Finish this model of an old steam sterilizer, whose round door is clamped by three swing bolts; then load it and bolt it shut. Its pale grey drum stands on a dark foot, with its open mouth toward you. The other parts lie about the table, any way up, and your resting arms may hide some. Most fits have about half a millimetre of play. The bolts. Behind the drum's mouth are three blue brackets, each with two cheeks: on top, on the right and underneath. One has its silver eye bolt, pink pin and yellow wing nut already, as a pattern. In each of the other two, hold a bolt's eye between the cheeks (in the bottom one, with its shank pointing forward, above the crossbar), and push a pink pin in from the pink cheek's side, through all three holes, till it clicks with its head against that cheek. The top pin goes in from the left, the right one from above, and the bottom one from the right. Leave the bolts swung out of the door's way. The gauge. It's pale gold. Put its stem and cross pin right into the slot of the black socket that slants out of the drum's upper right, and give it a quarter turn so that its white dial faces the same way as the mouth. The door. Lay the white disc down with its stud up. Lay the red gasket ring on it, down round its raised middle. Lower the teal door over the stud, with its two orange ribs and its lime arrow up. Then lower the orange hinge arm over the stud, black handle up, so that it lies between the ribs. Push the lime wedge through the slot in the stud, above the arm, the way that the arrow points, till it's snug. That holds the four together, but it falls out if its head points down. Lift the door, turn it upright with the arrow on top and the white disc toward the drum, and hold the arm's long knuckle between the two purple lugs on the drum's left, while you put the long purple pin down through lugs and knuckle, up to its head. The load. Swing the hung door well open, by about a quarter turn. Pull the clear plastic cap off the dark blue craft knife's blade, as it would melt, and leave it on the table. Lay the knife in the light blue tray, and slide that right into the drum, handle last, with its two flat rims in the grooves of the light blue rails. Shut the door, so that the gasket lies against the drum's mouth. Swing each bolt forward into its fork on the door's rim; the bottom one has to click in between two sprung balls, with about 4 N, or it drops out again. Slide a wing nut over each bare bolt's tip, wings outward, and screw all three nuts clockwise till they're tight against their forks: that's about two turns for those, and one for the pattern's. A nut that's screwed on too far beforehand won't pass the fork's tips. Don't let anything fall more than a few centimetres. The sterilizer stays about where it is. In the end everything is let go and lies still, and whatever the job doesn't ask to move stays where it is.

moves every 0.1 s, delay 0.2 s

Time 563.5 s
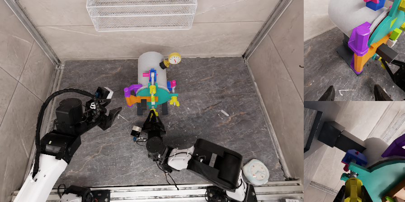C563 R500679329497503600449414501021 L463650323554550568579500438050

R501500504
hold
hold
hold
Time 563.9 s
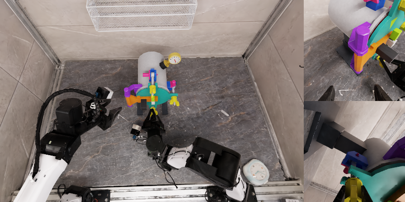C563 R500680331497503600450413501021 L463650323554550568579500438050

hold
R500500502
R499500504502500500490
R498500504502500523490
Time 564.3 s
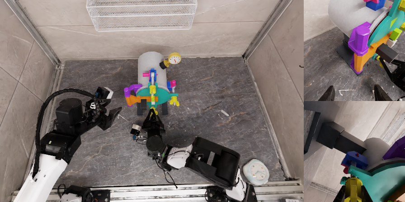C563 R500680331497503600451413501021 L463650323554550568579500438050

R499500504501501546490
R500500505500501565490
R500500505500501576490
R500500505500501581490
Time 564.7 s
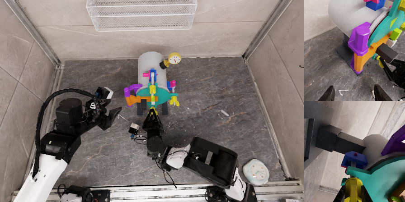C563 R499680331498501600472404500021 L463650323554550568579500438050

R500500505500500584490
R500499505500500586490
R500499505500500586490
R500499505500501587490
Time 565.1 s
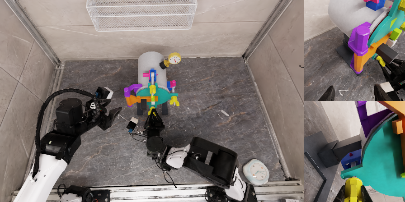C563 R499681331498501600544410502021 L463650323554550568579500438050

R500499505500501587490
R500499505500501587490
R501499505500501587490
R501498505500501587490
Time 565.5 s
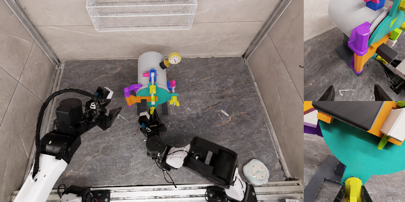C563 R499681331497502600596471503021 L463650323554550568579500438050

R501498505500501587490
R501499505500501586490
R501499505500501586490
R502499505500501586490
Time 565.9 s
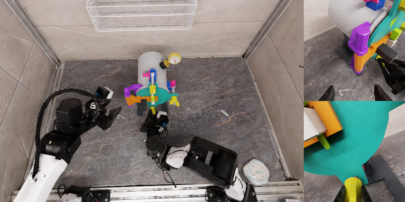C563 R498681332497502600586550502021 L463650323554550568579500438050

R502499505500501586490
R502499505500500585490
R502499505500500585490
R502500505500500561490
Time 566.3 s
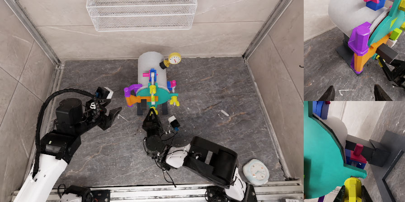C563 R498680332497501600521598499021 L463650323554550568579500438050

R502500504500500538490
R502500504499500519490
R502501504499500510490
R501501504499500505490
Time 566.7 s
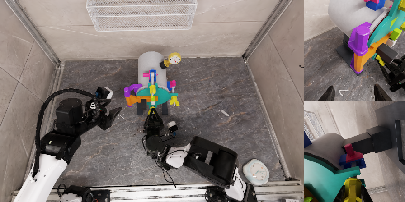C563 R498680332497501600465594498021 L463650323554550568579500438050

R501501504
R501501504
R501501504
R501501504
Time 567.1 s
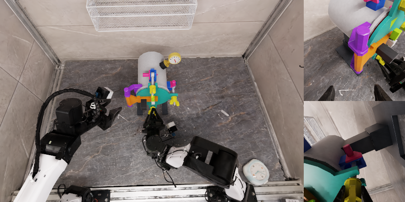C563 R498680332497501600458591498021 L463650323554550568579500438050

R501501504
R501501504
R501501504
R501501504
R501501504499500497535
R501501504499500497535
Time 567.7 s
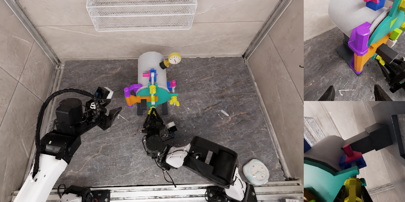C563 R498680332497501600457590498021 L463650323554550568579500438050

R501502501499499497522
R497507494498498495500
R497507494498498495500
R498507494498498495500
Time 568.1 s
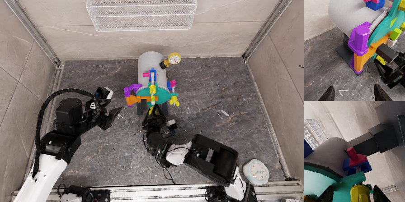C563 R499678335499500600455589500054 L463650323554550568579500438050

R499507492498498495500
R500507490498499495500
R501504491499500497500
R500500493499500476500
R502499496500501454500
R503499497500501436500
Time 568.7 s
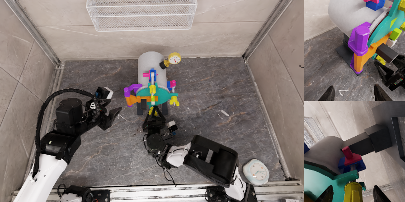C563 R499680333497502600460592497055 L463650323554550568579500438050

R503498497500501427500
R503498497500501422500
R502498497500501420500
R502497497500501418500
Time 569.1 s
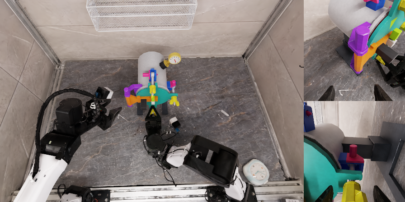C563 R499681333496502600515599499055 L463650323554550568579500438050

R502497497500500418500
R502497497500501418500
R502497497500501418500
R502496497500501419500
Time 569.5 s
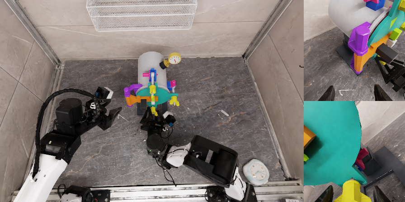C563 R499682333496502600580560501055 L463650323554550568579500438050

R502496497500501419500
R502496497501501419500
R502495497501501419500
R502495497501501420500
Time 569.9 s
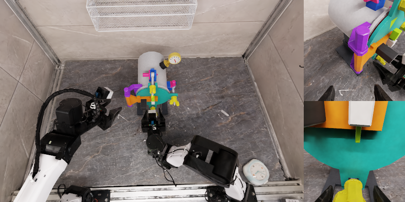C563 R499682333496503600599485504055 L463650323554550568579500438050

R502495497501501421500
R502495497501501444500
R502495497501501466500
R502495497501501485500
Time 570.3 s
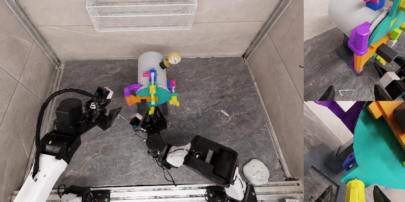C563 R499682333497503600559419504055 L463650323554550568579500438050

R502495497501502494500
R502495497
R502495497
R502495497
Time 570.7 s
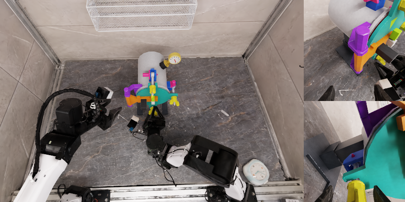C563 R499682333497503600540408504055 L463650323554550568579500438050

R503496498501502502500
R503496499501502503500
R502496500501501503500
R501496500
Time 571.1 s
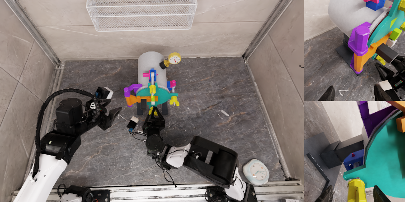C563 R499682332497503600538408504055 L463650323554550568579500438050

R501497500
hold
hold
hold
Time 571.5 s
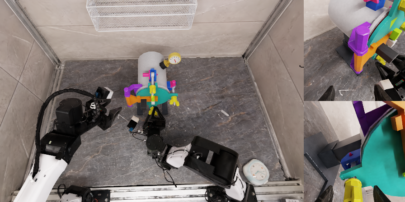C563 R500681332498502600539408503055 L463650323554550568579500438050

hold
R499500500500500500460
R499501500500500500460
R500501500500500500475
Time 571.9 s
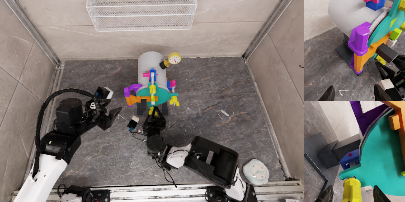C563 R500680332498502600541409503045 L463650323554550568579500438050

R499500500500500500489
R500501500500500500489
R500501500500500500489
R499501501500500522490
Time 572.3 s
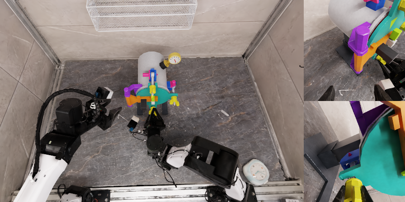C563 R500680332498502600541409503022 L463650323554550568579500438050

R500501501501500545490
R500501501501500563490
R499501501501500572490
R499501501501500577490
R499501501501500580490
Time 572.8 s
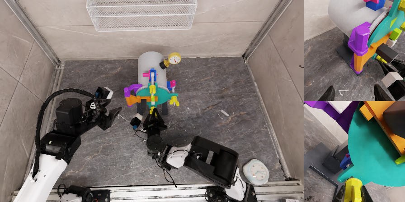C563 R500681332498502600572431503022 L463650323554550568579500438050

R500500502501501582490
R500500502501501582490
R500500502500501582490
R500500502501501582490
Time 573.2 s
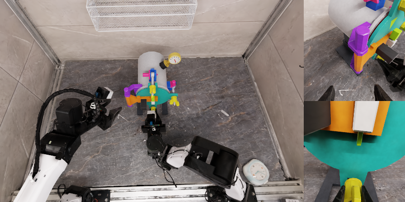C563 R499681332498502600600499502022 L463650323554550568579500438050

R500499502500501582490
R500499502500501582490
R500499502500501582490
R501499502500501581490
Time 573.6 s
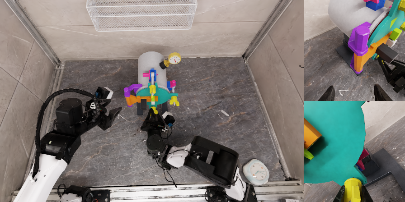C563 R499681332497502600571571501022 L463650323554550568579500438050

R501499502500501581490
R501500502500501580490
R501500502500501557490
R502500501500501535490
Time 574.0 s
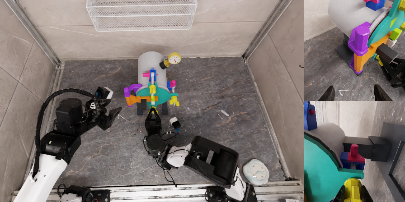C563 R499680332496502600498600498022 L462650323554550568579500438050

R502501501500501516490
R501501501500501507490
R501501501
R501501501
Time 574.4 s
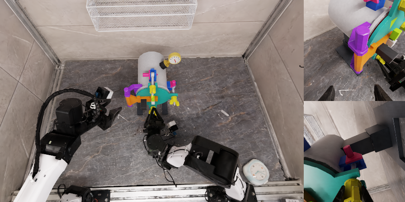C563 R499680332496501600461592497022 L462650323554550568579500438050

R501501501
hold
hold
hold
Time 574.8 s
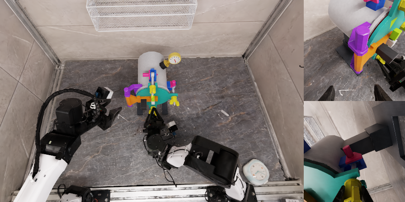C563 R499680332496501600458591497022 L462650323554550568579500438050

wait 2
R501501501500501499534
R501501501500501499534
R499502500499500498522
R498503500
R497504500499499498500
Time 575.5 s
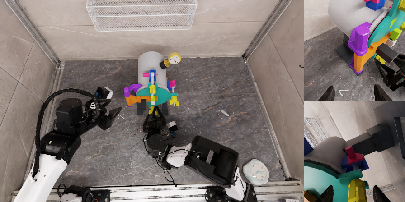C563 R499679333498501600457590499054 L462650323554550568579500438050

R498504501499499498500
R497503499
R497504497499499498500
R497504497498499477500
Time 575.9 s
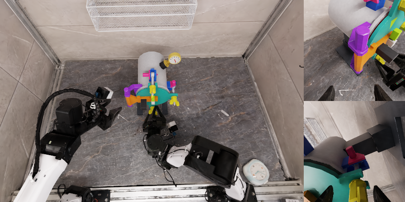C563 R499679333498500600457590499055 L462650323554550568579500438050

R498503497498499457500
R498503497498499441500
R498501497499499433500
R498500497499498429500
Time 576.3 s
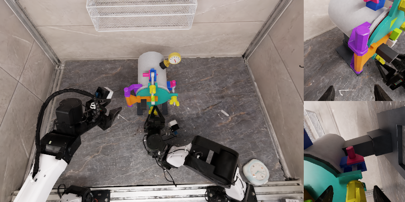C563 R499680333498502600479598498055 L462650323554550568579500438050

R498500497499499427500
R498500498499499426500
R498500498499499425500
R498500498499499425500
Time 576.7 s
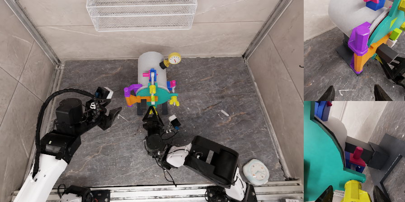C563 R499680333498502600544590499055 L462650323554550568579500438050

R498500498499499425500
R498500497499499425500
R498500497499499425500
R498500498499499426500
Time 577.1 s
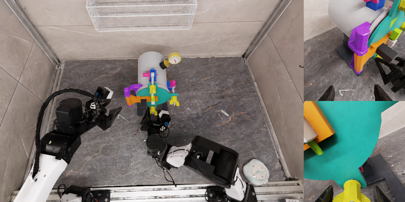C563 R499681333498502600592538501055 L462650323554550568579500438050

R498499498500499426500
R498499498500499426500
R499499498500499427500
R499499498500499448500
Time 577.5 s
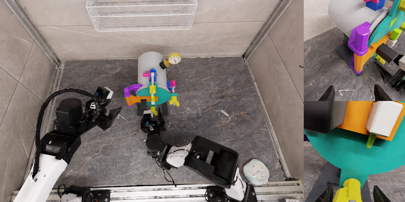C563 R500681332498502600594466502055 L462650323554550568579500438050

R498499498500499469500
R498499498501500486500
R498499498501500495500
R498499498
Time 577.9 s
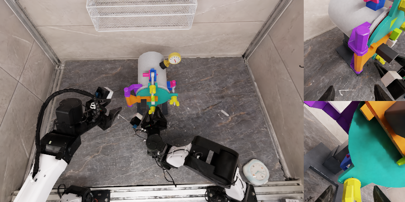C563 R500681332498502600565424503055 L462650323554550568579500438050

R498499498
R498499498
hold
hold
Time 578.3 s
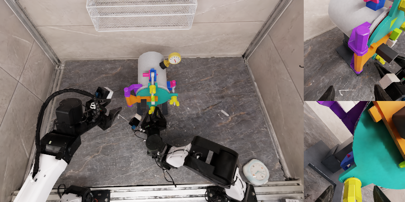C563 R500681332498502600561421503055 L462650323554550568579500438050

hold
hold
hold
hold
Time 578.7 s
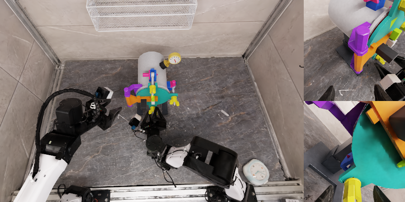C563 R499680332498502600562422502055 L462650323554550568579500438050

hold
R500501500500500500460
R500501500500500500460
R500501500500500500474
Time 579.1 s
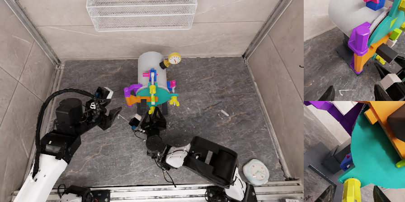C563 R499680332498501600563422502045 L462650323554550568579500438050

R500500500500500500489
R501500500500500500489
R501500500500500500490
R501500500500500520490
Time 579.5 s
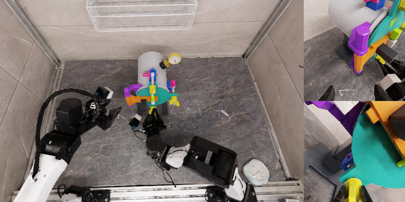C563 R499681332498501600563422502021 L462650323554550568579500438050

R501500501500500541490
R501500501500500558490
R501500501500500566490
R500500501500500570490
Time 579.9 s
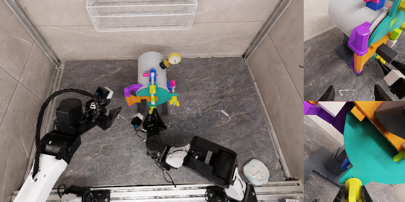C563 R499681332498501600578437502021 L462650323554550568579500438050

R501500501500500572490
R501500501500500573490
R500500501500500573490
R500500501500500573490
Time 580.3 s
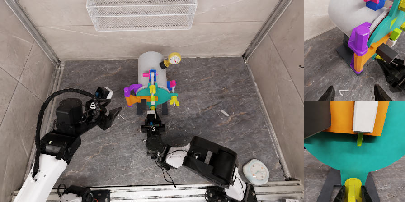C563 R499681332498501600600501502021 L462650323554550568579500438050

R500500501500499573490
R500500501500499573490
R500500501500499573490
R500500501500499573490
